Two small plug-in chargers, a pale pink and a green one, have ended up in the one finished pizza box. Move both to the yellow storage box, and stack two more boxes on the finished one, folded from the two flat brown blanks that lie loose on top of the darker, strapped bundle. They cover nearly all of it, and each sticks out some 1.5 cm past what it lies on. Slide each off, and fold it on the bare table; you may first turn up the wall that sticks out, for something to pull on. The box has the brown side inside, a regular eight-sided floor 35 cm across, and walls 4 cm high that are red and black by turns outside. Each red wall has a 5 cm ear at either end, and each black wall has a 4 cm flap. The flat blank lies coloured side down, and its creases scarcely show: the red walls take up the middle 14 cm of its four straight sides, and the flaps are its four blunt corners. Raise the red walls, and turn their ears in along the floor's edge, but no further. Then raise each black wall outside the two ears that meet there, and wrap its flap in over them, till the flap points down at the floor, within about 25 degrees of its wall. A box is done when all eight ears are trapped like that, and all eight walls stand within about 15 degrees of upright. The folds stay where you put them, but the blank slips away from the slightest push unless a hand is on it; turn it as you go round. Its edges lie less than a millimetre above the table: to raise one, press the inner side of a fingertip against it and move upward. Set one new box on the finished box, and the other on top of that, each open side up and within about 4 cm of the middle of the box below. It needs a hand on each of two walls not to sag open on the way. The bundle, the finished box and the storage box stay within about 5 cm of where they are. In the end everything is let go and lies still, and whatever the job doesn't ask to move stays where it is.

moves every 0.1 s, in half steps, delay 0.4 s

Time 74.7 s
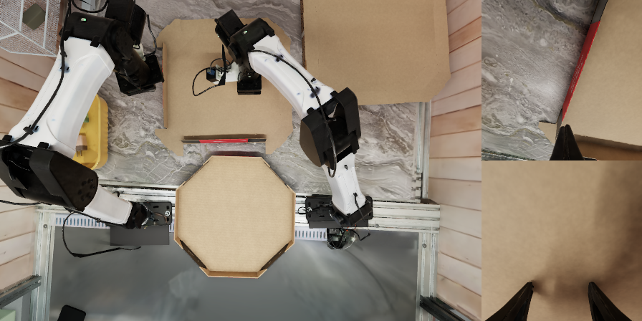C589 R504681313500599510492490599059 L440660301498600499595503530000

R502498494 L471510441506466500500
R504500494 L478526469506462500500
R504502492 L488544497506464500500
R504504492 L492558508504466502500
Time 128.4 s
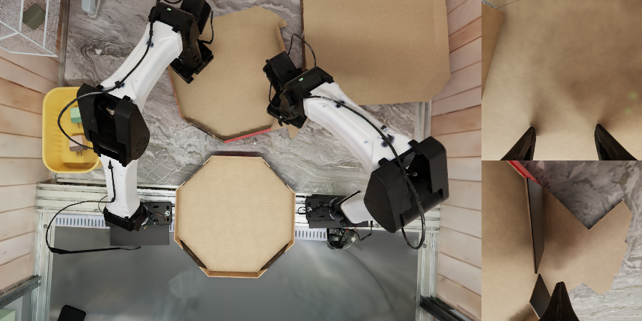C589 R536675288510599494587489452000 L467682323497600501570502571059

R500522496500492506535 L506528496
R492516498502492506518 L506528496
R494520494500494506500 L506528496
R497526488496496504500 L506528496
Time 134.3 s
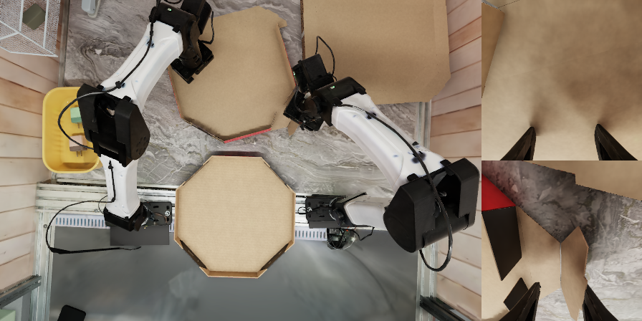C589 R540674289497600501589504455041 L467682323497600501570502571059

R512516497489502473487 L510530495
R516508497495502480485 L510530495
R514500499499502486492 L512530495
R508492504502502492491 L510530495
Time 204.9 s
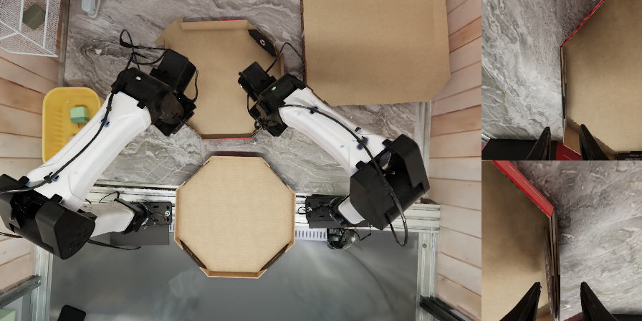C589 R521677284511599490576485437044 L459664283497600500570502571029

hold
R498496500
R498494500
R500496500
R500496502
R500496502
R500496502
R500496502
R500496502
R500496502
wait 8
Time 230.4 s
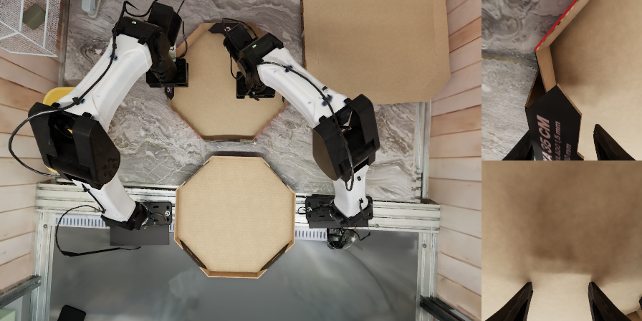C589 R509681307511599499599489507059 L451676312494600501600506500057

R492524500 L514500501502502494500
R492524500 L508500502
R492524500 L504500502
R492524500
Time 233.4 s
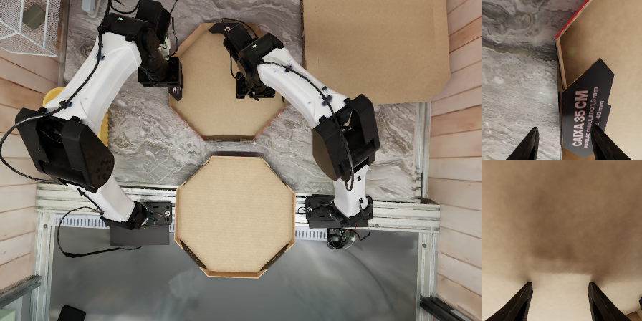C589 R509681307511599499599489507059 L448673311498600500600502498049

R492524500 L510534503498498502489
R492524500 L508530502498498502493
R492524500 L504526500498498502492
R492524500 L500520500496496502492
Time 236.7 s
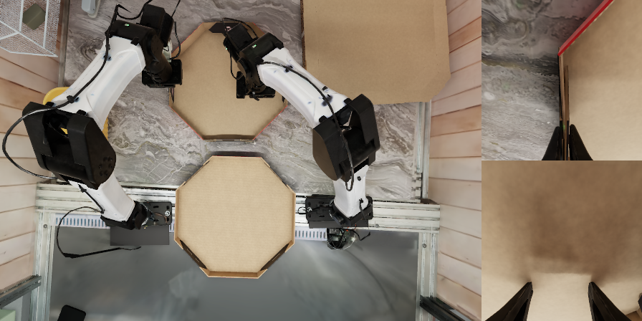C589 R509681307511599499599489506059 L450680311501600498600499501028

R492526498 L486482509508504510500
R492492498 L487454511512510507500
R492458498 L489430511514518505500
R492426498 L490410508514524503500
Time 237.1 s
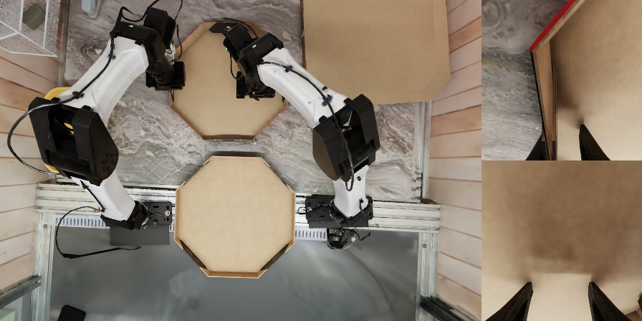C589 R509681307511599499599489506059 L450681311501600497600499501029

R492394500 L494404506514526501500
R496372496 L501432518512526501514
R503366490 L505462526510526501514
R509392482 L505488526506520502508
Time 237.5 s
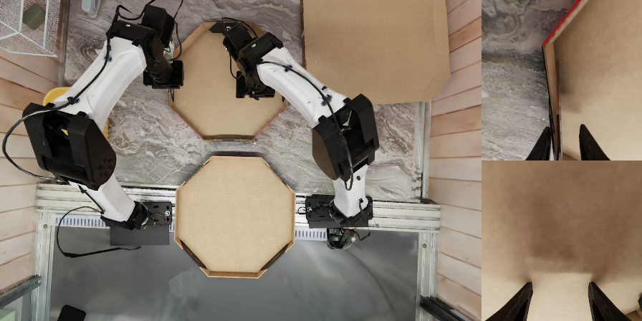C589 R509680308512599499599489506059 L449674311499600503600501495029

R513424477496454496484 L508500532506522500500
R513454475496406494484 L510508538506524500500
R511466479498366496491 L515512549508526500500
R505466486500344498500 L517518553508526500500
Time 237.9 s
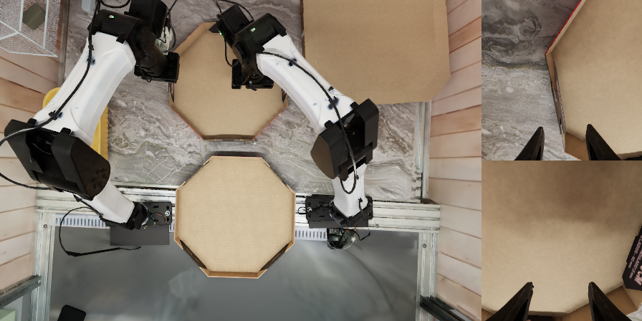C589 R506665311509600501599491506059 L449665314500599510599502483042

R503466490502334500500 L519520557508528498500
R502466492502328502500 L521520557510528495500
R502466494502326502500 L521518559510528495500
R502466494502324502500 L521518557510528493500
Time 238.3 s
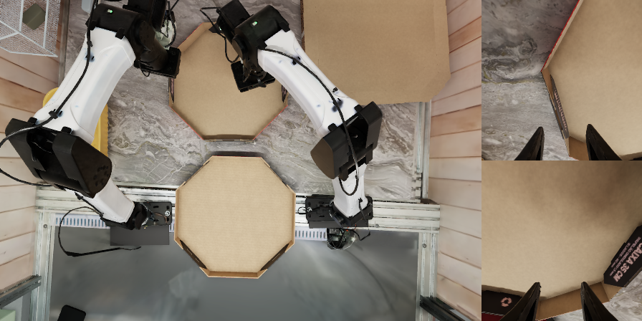C589 R507663308510599503585490551044 L451664319502599514596503472042

R516470467502356502500 L521518557510528493500
R531474442502388502500 L521518553508526492500
R533470436502424502500 L516518545506522492500
R529450440510440509500 L516518545506520492500
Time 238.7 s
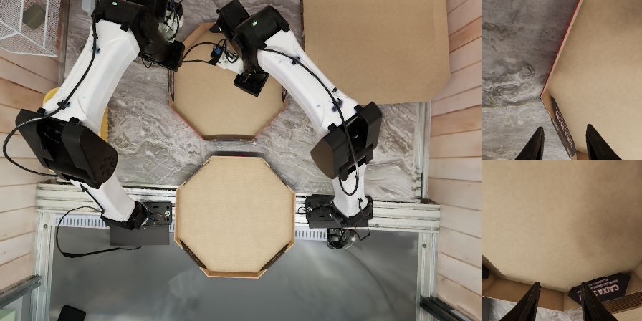C589 R508663307504600508523491597044 L453664326503598519592504460042

R521442447515444515500 L516518545506522492500
R523448449513454511500 L514518541506518492500
R523456447512454509500 L514520541506520492500
R525464443510452509500 L512520543503520490500
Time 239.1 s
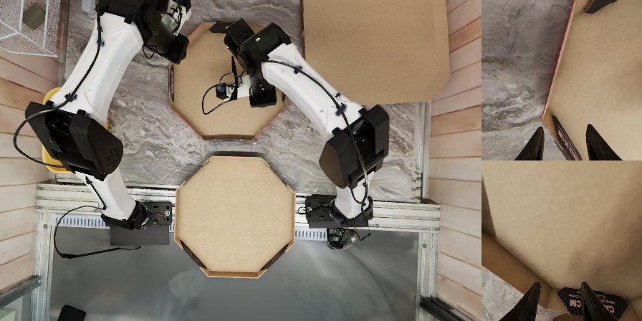C589 R514668297503600503478498598044 L455665331508597522586504450042

R527466445508458508500 L510518544503518490500
R512490469508454510500 L510520546503518490500
R498510494510452509500 L508524542504520492500
R494516500508458508500 L508522536502516492500
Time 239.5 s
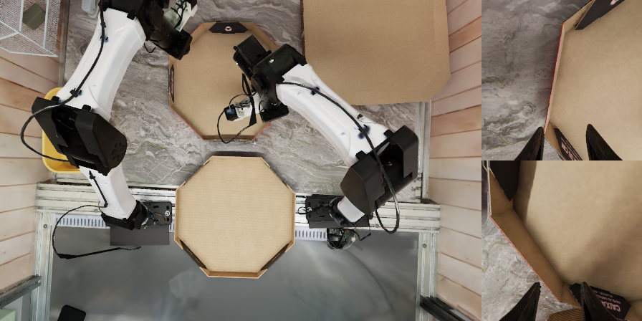C589 R519667287500600505458496591044 L458665335512596524581505442042

R492512504508464508500 L503542524500514492500
R490504507506470508500 L499554512500512492500
R494504502504474506500 L497564510500510492500
R496502500502478504500 L497562510500508492500
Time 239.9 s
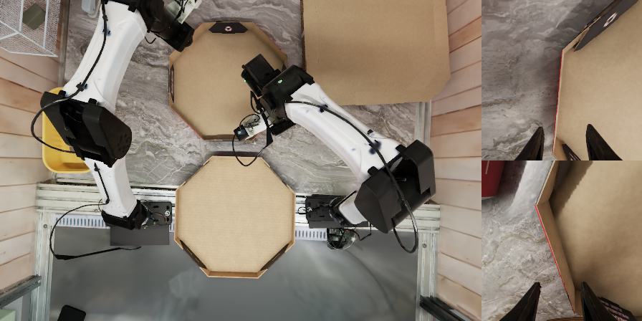C589 R522672282497600505441495581044 L460665341516595527576505435042

R498500498502480502500 L499542518504506492500
R498498498502484502500 L501534522506506492500
R500496496500486502500 L501534518504504492500
R500494496500486502500 L499536514502504492500
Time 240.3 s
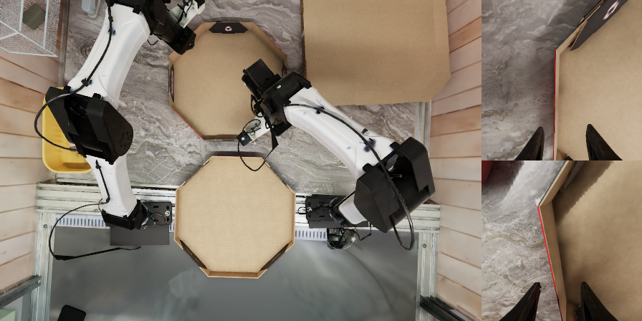C589 R522675283494600507433491573044 L460672340518596523572503431042

R500494496500488502500 L497538512502504492500
R502492494500488500500 L497538512502504492500
R502488494500490500500 L497532512500502492500
R502486494500492500500 L497522514502502494500
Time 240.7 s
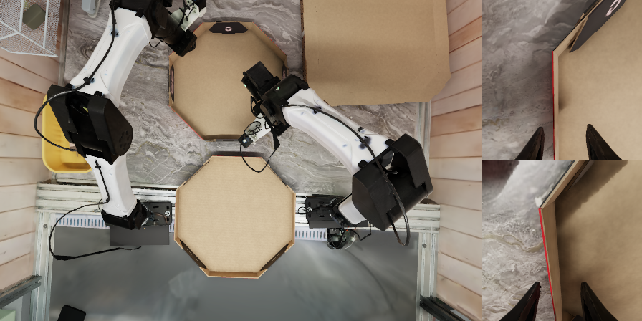C589 R522678283494600507429491569044 L460674341520595525571504429042

R502484494 L497520514502500494500
R502482494 L497520512500500494500
R502482494 L497520510500500494500
R502482492 L496522508498500494500
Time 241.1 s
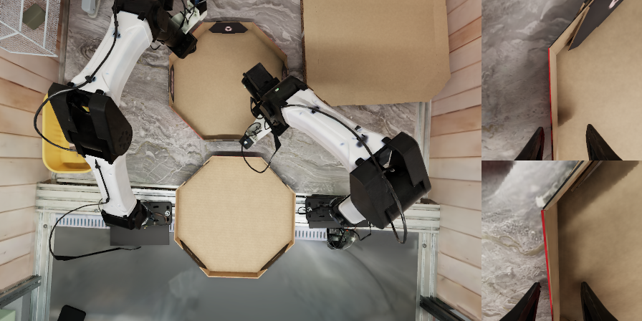C589 R521679283493600507426490567044 L460676341521595525570504428042

R502482492 L496520506
R502482494 L496520504
R502482498 L500514502
R500484502 L504504500
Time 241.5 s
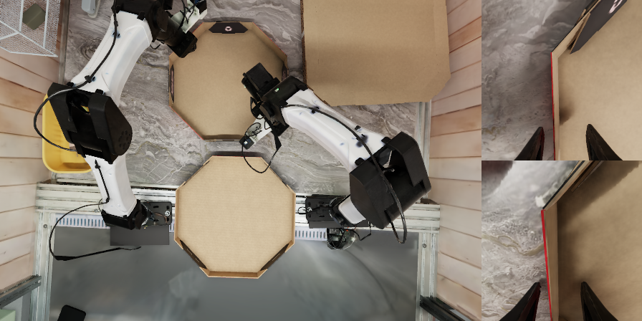C589 R521679283493600507426490566044 L460676342522594527569504428042

R496484504 L504496502
R496488506 L502494502
R496494506 L502494502
R496498504 L502494502
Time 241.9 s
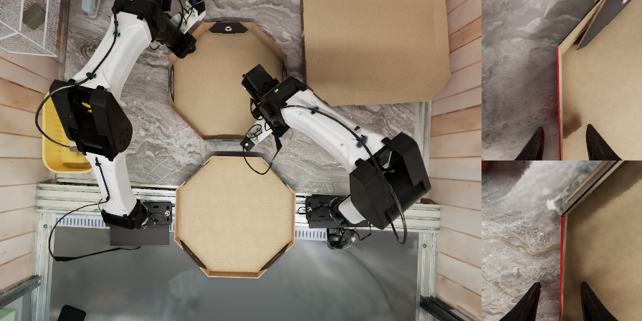C589 R522679282494600505425493565044 L459680343523594525570502428042

R498500504 L502494502
L502494502
L500494502
L500494502
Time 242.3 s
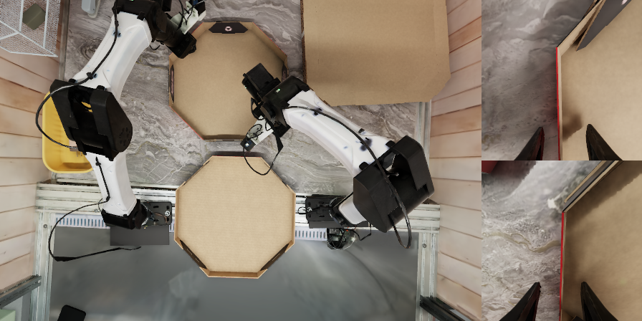C589 R522677282494600506425491565044 L459680343523594525570502428042

L500496502
hold
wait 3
L498496498
L498494498
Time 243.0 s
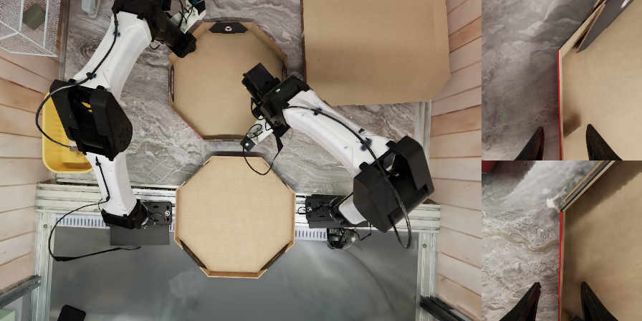C589 R522677282493600506425491565044 L459679343523594525570502428042

L498496498
L500496500
hold
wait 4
R500500498500500500460 L500498500500500500460
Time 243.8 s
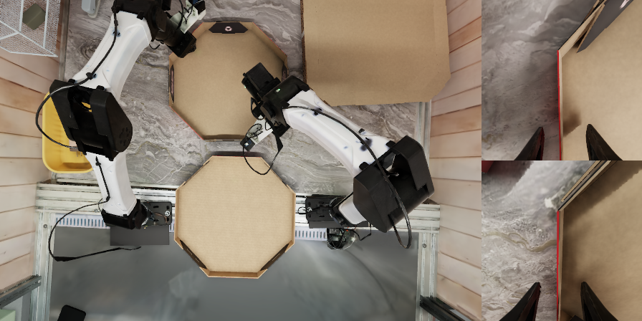C589 R522677283493600506425491565044 L459679343523594525570502428042

R500500498500500500460 L500498500500500500460
R500500500500500500476 L500498500500500500477
hold
hold
hold
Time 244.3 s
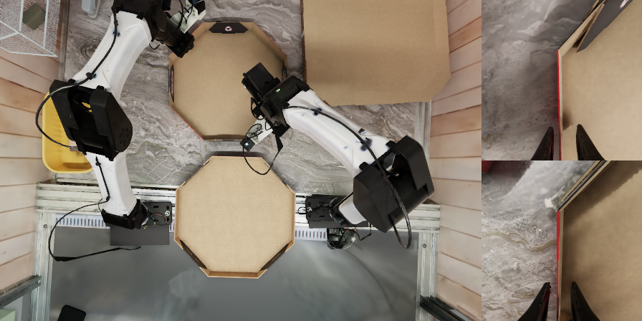C589 R522677282493600506425491565001 L459679343523594525570502428001

R500484498 L500484498500496500499
R502468496 L498468496500494500499
R502432492 L498432492502494500499
R501400486 L497398488502494500499
R500386464500500500499 L501378472502496500499
R501392442498502500499 L502370454
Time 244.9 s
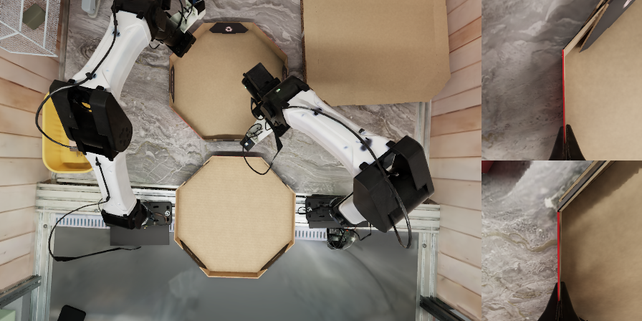C589 R522677282494600506425491566001 L459678343523594525570502428001

R500432414496504498499 L509406431500502498499
R499468398494508496499 L516444421500504498499
R499494392490510497499 L524480421498506500499
R501510392490512495499 L530498424498508500499
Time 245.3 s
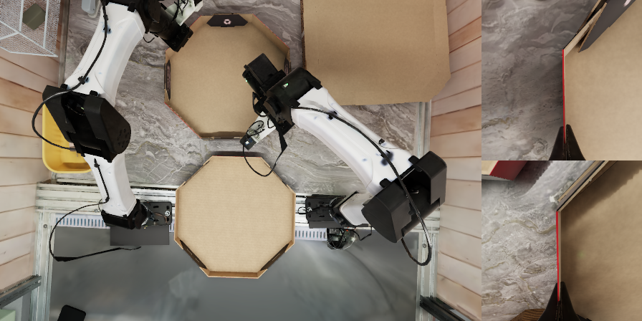C589 R521661281492599509426487566001 L459665341523594526570503429001

R499510398494514496499 L530502430500510498499
R497508402496512496499 L527500433502508498499
R495506404498512498499 L525494433504508498499
R495506406498512498499 L527492433506508498499
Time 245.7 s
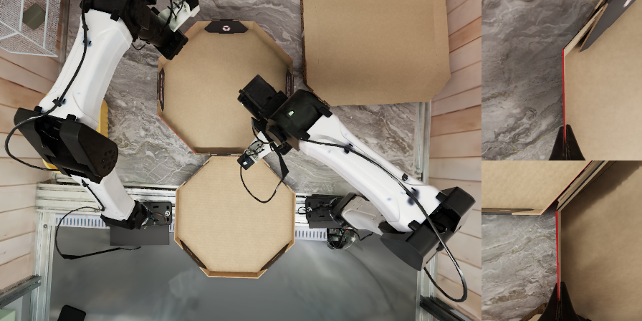C589 R520656267492599508429488569001 L460658330523594524567502426001

R495510408498512498499 L527492437506508498499
R495510408500512498499 L529494436506508498499
R493510408500512498499 L529494434506508498499
R494508412500512498499 L527496437506508498499
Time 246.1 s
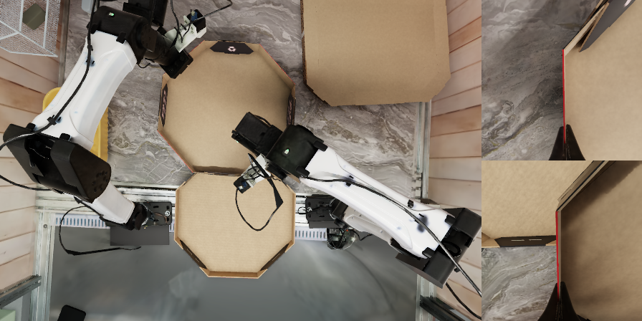C589 R519656252493599508433489573001 L462660318525595521563501422001

R494508414500510498499 L527496435506508498499
R494510412500510498499 L527496435506506498499
R494510416500510498499 L527498435504506498499
R494510414500510500499 L527498433504506498499
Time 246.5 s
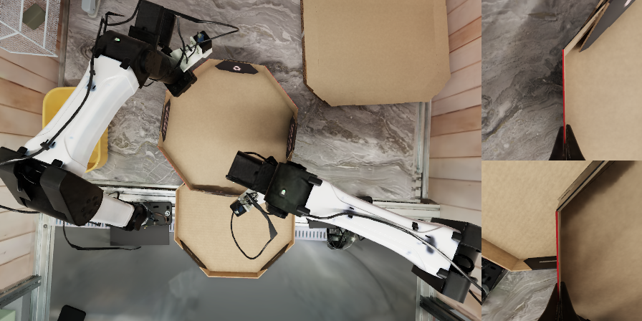C589 R518656237494599508437490577001 L465659307526595519558501418001

R492510412500510500499 L527500431504506498499
R492510416500510500499 L523504433502506498499
R490510414502510500499 L523502431502506498499
R488510415502512500499 L523504431504506498499
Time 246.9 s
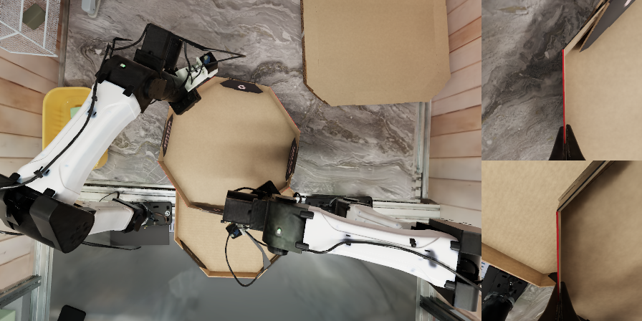C589 R516657224495600509442490581001 L468659296527594519553502415001

R484510417502512500499 L521504433504506498499
R482508417500512502499 L521502433504506498499
R480506415500512502499 L521504431504508500499
R480504417500512502499 L519506433504506500499
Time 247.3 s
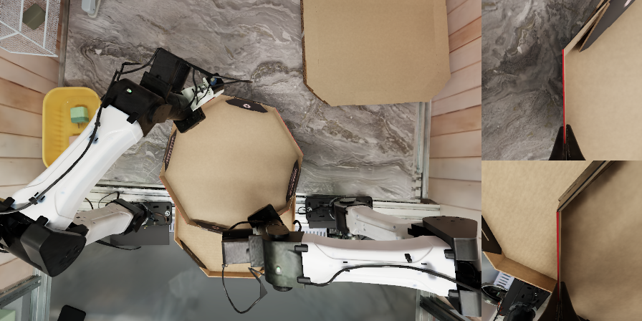C589 R516657210495599509446490583001 L471659285529594517548501412001

R478504413500512502499 L518506429504508500499
R478506413500512502499 L518506429502508498499
R480506417500512502499 L519508431502506498499
R482514427500508502499 L515514437
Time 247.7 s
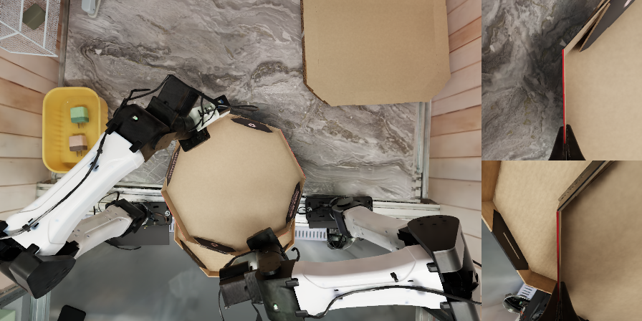C589 R515658196497600509450490586001 L474659274530594516543502410001

R487520441500506502499 L511520447
R488524455 L508522458502498498499
R488522463 L506522468
R488518471 L507518474
